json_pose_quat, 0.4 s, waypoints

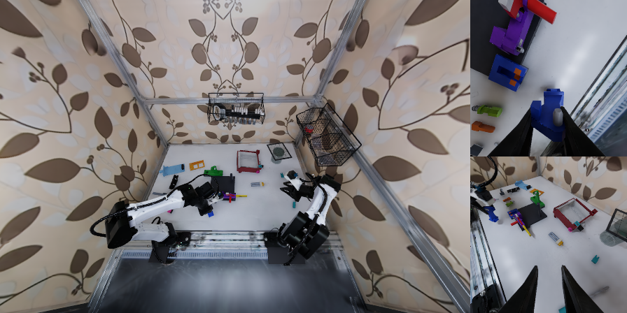R 213 -307 215, 51 66 -56, 79 -61 -1, 34. L 144 106 94, 9 -17 -98, -89 -46 -1, 37. Camera -140 -64 896, 64 2 -77, 1 -100 -2
{"right": {"position": [0.213, -0.307, 0.215], "rotation": [0.209, -0.794, -0.387, -0.420], "gripper": 0.034}, "left": {"position": [0.144, 0.106, 0.094], "rotation": [0.048, 0.850, -0.517, 0.085], "gripper": 0.037}}

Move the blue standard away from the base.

{"right": {"rotation": [0.209, -0.794, -0.386, -0.420]}, "left": {"position": [0.137, -0.036, 0.097], "rotation": [0.095, 0.666, -0.734, 0.090], "gripper": 0.000}}
